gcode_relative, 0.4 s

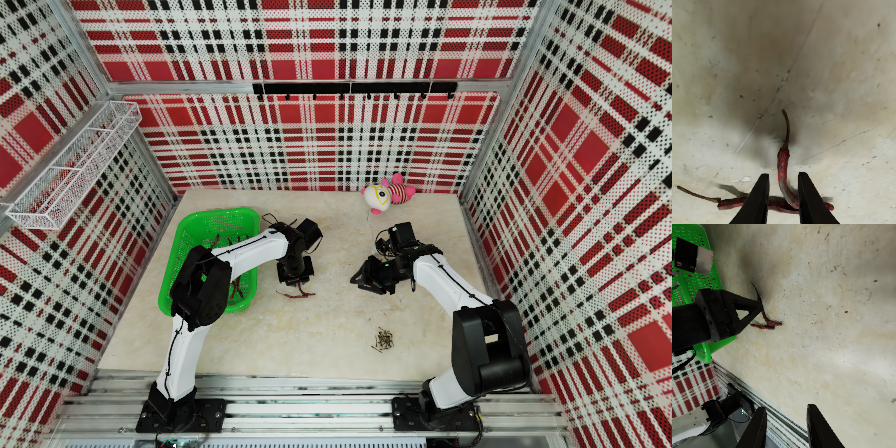R 293 -130 128, 13 69 -71, -13 -70 -70, 26. L 355 47 24, 4 -2 -100, 24 -97 3, 19. Camera -127 -70 878, 64 0 -77, 0 -100 0

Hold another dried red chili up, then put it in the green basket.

T1 G91 G1 X-0.4 Y0.0 Z-0.1 A0.0 B0.0 C0.0 S26.5
T2 G91 G1 X0.1 Y-0.6 Z-4.4 A0.0 B0.7 C0.0 S19.7
